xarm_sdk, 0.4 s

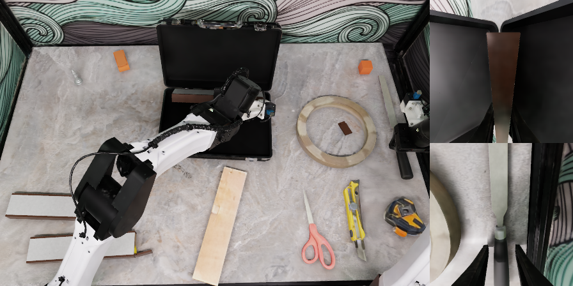R 404 -486 18, 21 -2 -98, -1 -100 1, 41. L 507 -27 77, 76 -5 -64, -64 2 -76, 22. Camera -1 7 840, 45 0 -89, 0 -100 0
right.set_servo_cartesian([404.5, -486.4, 18.3, 179.2, -11.9, -0.7])
right.set_gripper_position(373)
left.set_servo_cartesian([507.2, -27.3, 76.6, -130.2, -0.7, -92.9])
left.set_gripper_position(200)

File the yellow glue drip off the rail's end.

right.set_servo_cartesian([404.5, -486.4, 18.4, 179.1, -11.9, -0.6])
right.set_gripper_position(381)
left.set_servo_cartesian([507.0, -25.9, 51.4, -131.7, -0.2, -93.3])
left.set_gripper_position(0)
